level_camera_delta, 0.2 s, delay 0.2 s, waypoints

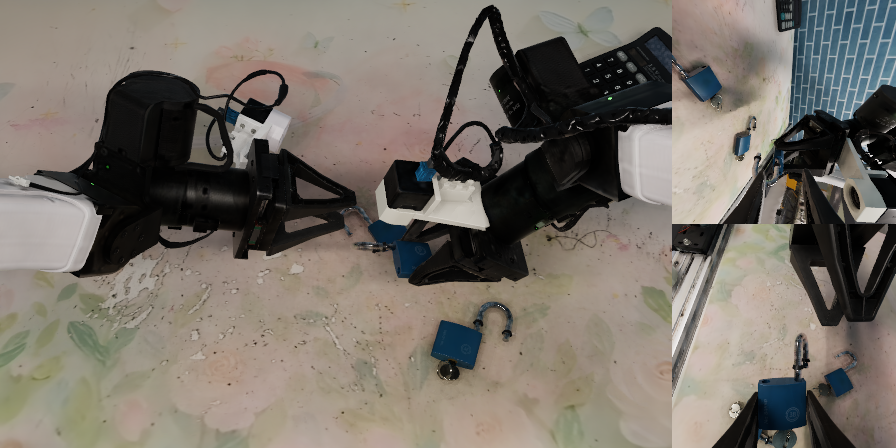R 71 597 361, -69 73 -4, -9 -4 99, 37. L -8 571 398, 94 32 10, 31 -95 5, 31. Camera 716, -1 83 56, 100 1 0

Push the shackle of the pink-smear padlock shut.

R500501499501500499463 L514496502501501500499
